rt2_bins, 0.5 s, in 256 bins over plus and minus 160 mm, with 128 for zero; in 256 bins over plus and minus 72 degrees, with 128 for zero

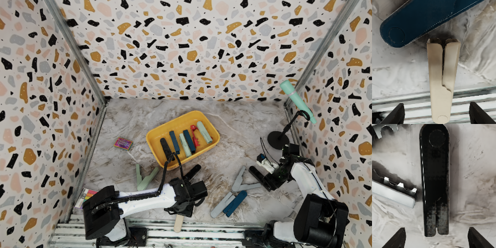R 239 -350 67, 11 9 -99, 63 -78 0, 65. L 102 70 72, 1 3 -100, -20 -98 -3, 65. Camera -90 33 986, 57 2 -82, 2 -100 -1

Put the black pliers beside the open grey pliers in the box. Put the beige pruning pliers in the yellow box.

0 128 128 128 128 128 128 76 128 129 124 128 128 128 78
